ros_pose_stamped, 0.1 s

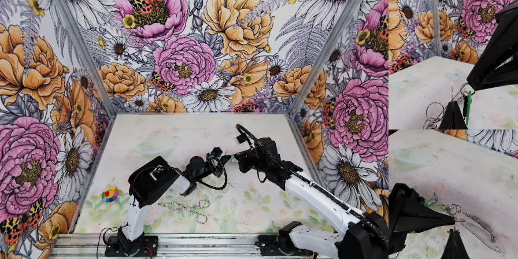R 309 -129 178, 63 46 -62, 56 -83 -4, 1. L 327 -100 140, 49 -87 -1, -87 -49 1, 2. Camera -138 58 886, 65 0 -76, 0 -100 0
right_pose: {position: {x: 0.3095, y: -0.1292, z: 0.1784}, orientation: {x: -0.864, y: -0.255, z: -0.409, w: 0.147}}
right_gripper: {position: 0.0011}
left_pose: {position: {x: 0.3270, y: -0.0995, z: 0.1404}, orientation: {x: 0.615, y: -0.354, z: 0.607, w: 0.357}}
left_gripper: {position: 0.0016}

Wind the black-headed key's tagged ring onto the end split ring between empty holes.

right_pose: {position: {x: 0.3165, y: -0.1292, z: 0.1731}, orientation: {x: -0.866, y: -0.253, z: -0.408, w: 0.141}}
right_gripper: {position: 0.0000}
left_pose: {position: {x: 0.3279, y: -0.0994, z: 0.1382}, orientation: {x: 0.616, y: -0.354, z: 0.606, w: 0.357}}
left_gripper: {position: 0.0000}
